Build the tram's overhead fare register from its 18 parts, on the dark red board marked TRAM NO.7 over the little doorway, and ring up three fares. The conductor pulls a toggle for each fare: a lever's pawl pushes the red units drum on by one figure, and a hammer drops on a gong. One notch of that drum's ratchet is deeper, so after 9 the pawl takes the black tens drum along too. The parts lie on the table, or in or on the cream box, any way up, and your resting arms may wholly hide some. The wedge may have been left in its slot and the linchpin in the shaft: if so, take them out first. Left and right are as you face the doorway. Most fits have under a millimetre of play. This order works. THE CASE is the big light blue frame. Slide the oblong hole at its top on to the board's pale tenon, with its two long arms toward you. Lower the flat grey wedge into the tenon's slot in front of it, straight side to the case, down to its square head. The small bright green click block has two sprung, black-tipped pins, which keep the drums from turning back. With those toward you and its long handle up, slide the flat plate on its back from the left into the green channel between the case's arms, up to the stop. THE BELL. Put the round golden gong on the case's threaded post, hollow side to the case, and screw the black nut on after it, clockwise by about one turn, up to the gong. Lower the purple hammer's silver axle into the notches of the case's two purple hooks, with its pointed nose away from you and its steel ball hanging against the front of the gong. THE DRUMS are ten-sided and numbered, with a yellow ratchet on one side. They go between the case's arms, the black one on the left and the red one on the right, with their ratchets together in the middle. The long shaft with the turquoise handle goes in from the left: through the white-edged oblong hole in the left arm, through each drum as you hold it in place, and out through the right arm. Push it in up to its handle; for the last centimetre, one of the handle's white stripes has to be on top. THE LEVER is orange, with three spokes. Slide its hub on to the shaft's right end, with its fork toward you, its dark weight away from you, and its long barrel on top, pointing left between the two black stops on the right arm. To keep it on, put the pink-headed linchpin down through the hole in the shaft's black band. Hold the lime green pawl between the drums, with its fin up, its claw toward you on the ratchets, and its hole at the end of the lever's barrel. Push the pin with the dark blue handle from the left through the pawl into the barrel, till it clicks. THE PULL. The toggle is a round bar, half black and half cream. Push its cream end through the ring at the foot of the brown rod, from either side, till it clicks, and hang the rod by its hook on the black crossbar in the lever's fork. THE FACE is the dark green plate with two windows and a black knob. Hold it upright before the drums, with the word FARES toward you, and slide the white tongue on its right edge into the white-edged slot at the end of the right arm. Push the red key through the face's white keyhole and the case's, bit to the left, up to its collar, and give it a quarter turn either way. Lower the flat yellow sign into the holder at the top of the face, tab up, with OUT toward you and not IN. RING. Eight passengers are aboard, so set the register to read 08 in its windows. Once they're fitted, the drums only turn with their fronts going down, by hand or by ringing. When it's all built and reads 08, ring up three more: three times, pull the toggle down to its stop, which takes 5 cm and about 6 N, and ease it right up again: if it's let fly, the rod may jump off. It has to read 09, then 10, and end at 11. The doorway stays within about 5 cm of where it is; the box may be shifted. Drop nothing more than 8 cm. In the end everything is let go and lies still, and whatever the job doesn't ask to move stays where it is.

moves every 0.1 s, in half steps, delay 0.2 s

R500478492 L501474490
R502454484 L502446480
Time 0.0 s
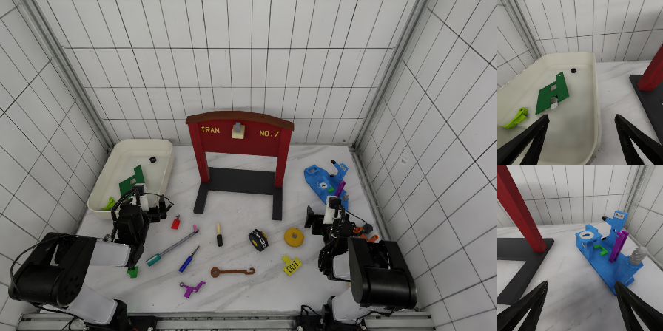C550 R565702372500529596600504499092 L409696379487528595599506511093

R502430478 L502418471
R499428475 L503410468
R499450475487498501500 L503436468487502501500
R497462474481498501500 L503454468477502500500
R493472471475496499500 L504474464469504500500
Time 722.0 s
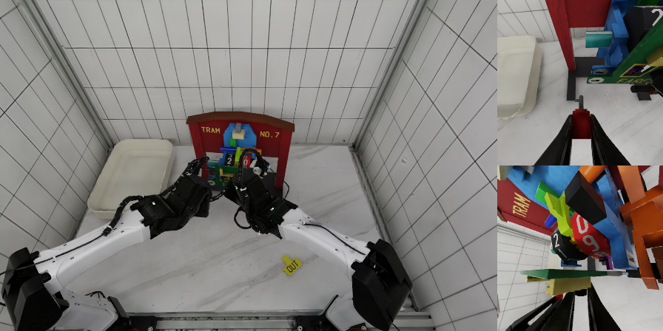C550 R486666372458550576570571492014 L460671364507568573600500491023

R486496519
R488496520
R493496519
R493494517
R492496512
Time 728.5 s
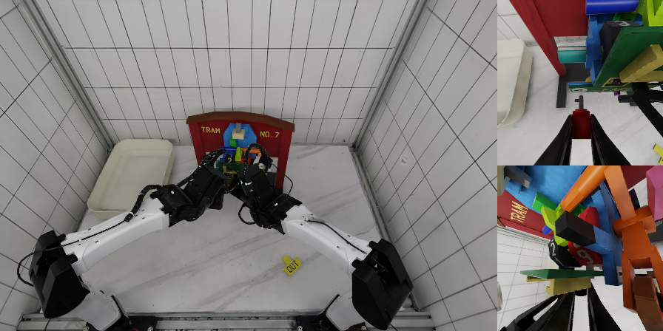C550 R488666374458551575571570492014 L470670370508569572599499489023

L491502502
L489502501
L489504501
L492504500
L492504500
L492502500
L494502500
L494502500
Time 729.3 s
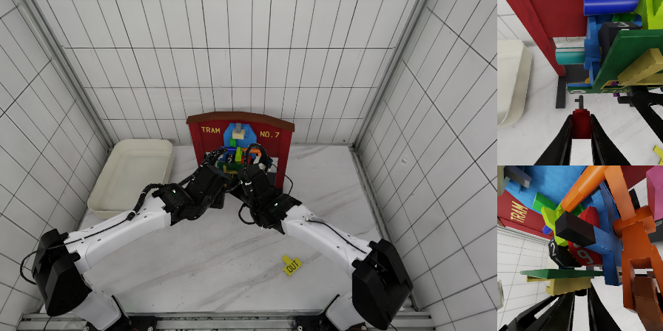C550 R488666374458551575570571492014 L471670370508569572599499489023

hold
hold
hold
hold
R499500498 L499502502
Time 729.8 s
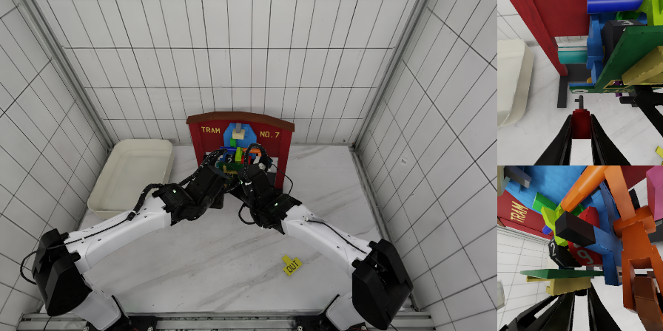C550 R488666374458551575570571492014 L470671370507569572600500490023

R495498496500498500490 L499502502498498499490
R497498497 L499502504
R495498496 L499502504
R497498497 L499500504
R497498497 L499498504
R497498497 L499498504
R497498497
R496498499
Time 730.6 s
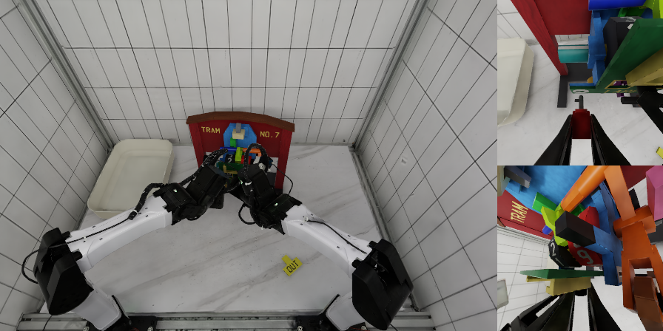C550 R488666374458551575570571492014 L470671370506569572600501491023

R496498499
R496498499
R496498499
R496498499
R496498499
R496498499
hold
L502500501
L504500501
L503500503
L503500503
L503500503
L505500504
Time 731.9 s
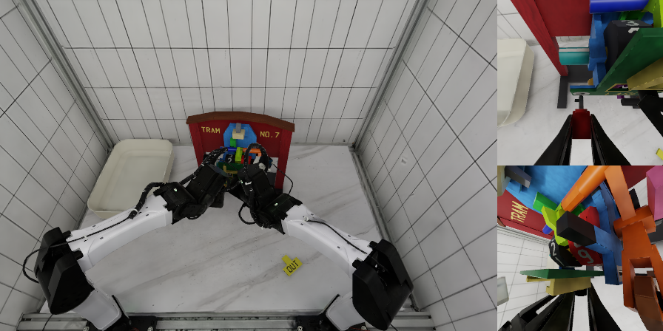C550 R488666374457551575571570492014 L470671371506569572600500492023

L504500501
hold
hold
hold
L502500501
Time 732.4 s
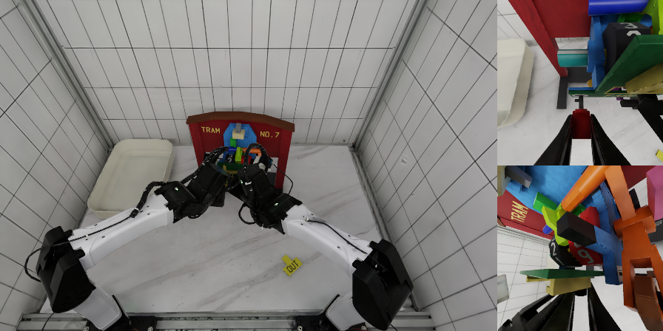C550 R488666374457551575571570492014 L470671372506569572600500492023

L501498502502500501490
L500498506
L500498506
L502496509
L502496509
L500496506
L500496506
L500496506
L502496509
L501496511
L501496513
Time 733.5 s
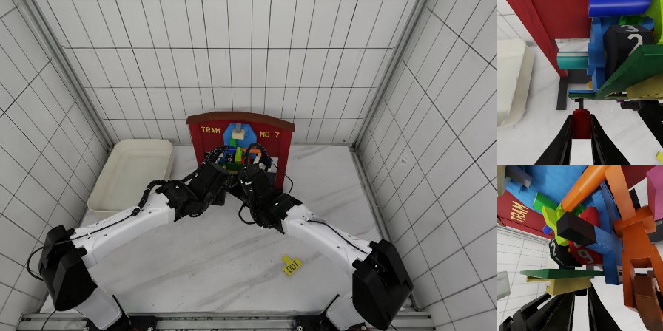C550 R488666374457551575571570492014 L470671373505569572600500492023

L501496513
L501496511
L501494511
L501494511
L501496511
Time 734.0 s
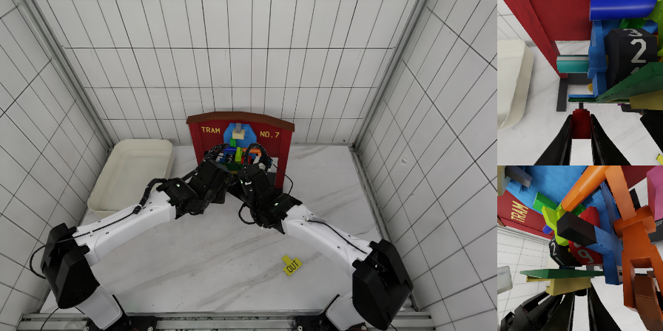C550 R488666374457551575570570492014 L471671374505569572600500492023

L500496508
L501498502
L500500500
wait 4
R501500502 L501498504
R503500505 L499494510504500499490
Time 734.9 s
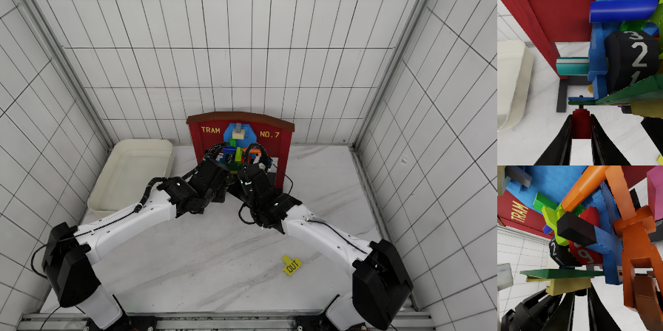C550 R488666374457551575570570492014 L471671375505569572600500492023

R503500503 L500490515
R499500502 L501488519507498498490
L501488519505498497490
L501488519505498497490
L501488517505498497490
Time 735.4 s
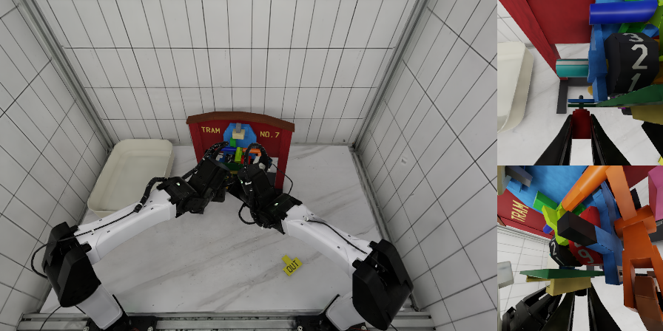C550 R488666374457551574570571492014 L470671376506569572600501492023

L501488519505498497490
L501488519505498497490
L501488519505496497490
L501492513502498499490
L500496508500498500490
L501500504498500499490
L501500504
L501500504
L501498504
L501498504
L501500504
L499500504
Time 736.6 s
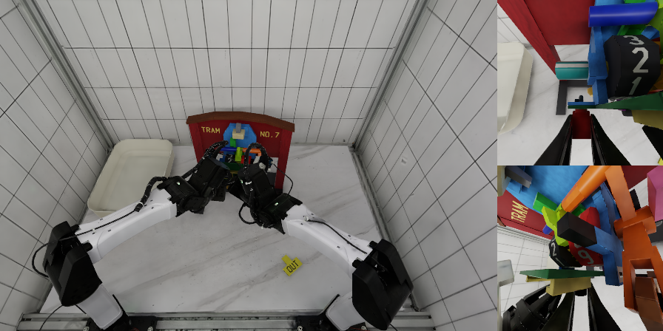C550 R488666374457551575571570492014 L471671376506569572600500491023

L501498504
L499498504
L499500504
L499498504
hold
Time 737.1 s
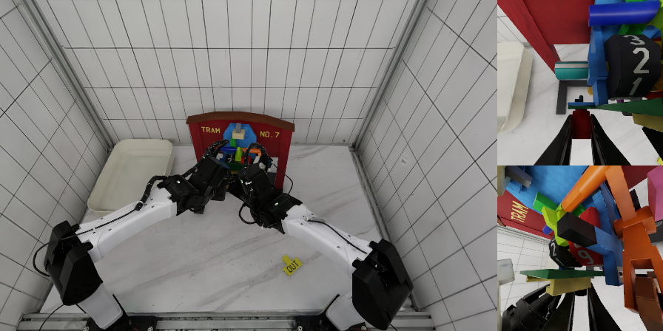C550 R488666374457551575571570492014 L471671376506570571600500491023

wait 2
R498500499 L500496506
R496500499 L499492510505498497490
R496500499 L500488515505496495490
L500486516508496494490
L500486516507496491490
L500486516508496488490
L500486516506496485490
L500486516507496481490
L500486516506496477490
L501486517508496473490
L501486517509496469490
